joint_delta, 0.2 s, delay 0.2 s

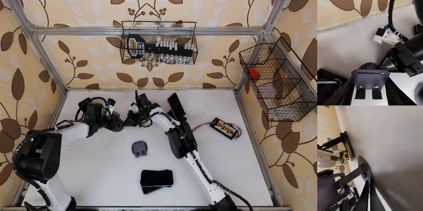R joints 32 164 143 -35 -46 43, 461 139 12, -7 82 -57, 5 -56 -82, 0. L joints -12 104 58 0 10 9, 453 183 78, 65 -31 -69, -43 -90 1, 59. Camera -113 -57 884, 63 0 -78, 0 -100 0

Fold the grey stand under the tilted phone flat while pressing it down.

R500510491491509501500 L527496383660551505485
